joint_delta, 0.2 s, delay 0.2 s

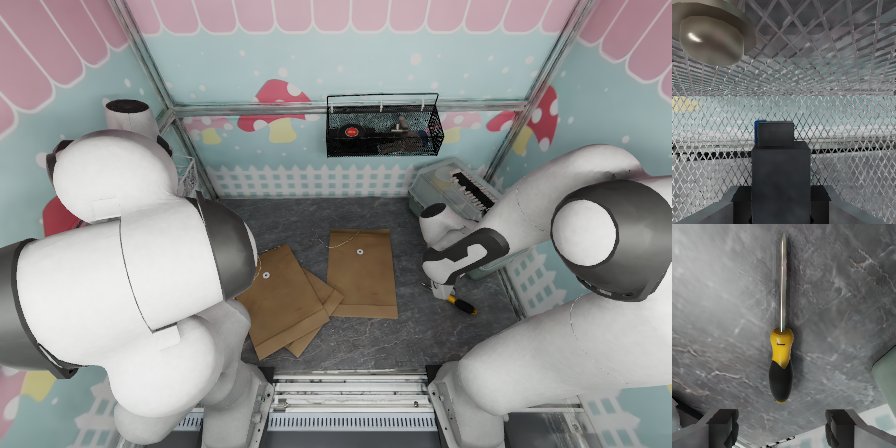R joints 24 -6 -19 -164 -35 132 25, 272 -330 107, -29 -41 -86, 82 -57 0, 50. L joints 59 -24 -33 -141 3 128 -18, 399 530 345, 0 30 -95, 100 -2 -1, 26. Camera -127 37 887, 63 0 -78, 0 -100 -1

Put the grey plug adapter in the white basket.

R500564497511497552519502 L501501499501502500499516
